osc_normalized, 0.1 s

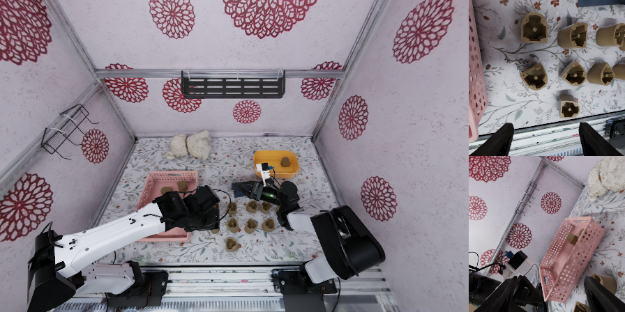R 299 -66 197, 33 94 4, 48 -14 -87, 72. L 175 52 139, 18 -24 -95, 0 -97 25, 67. Camera -52 -41 799, 64 -1 -77, -1 -100 0

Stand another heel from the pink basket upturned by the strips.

[0.000, 0.000, 0.000, 0.000, 0.000, 0.000, -0.65, 0.054, 0.066, 0.009, 0.013, -0.015, -0.008, -0.54]
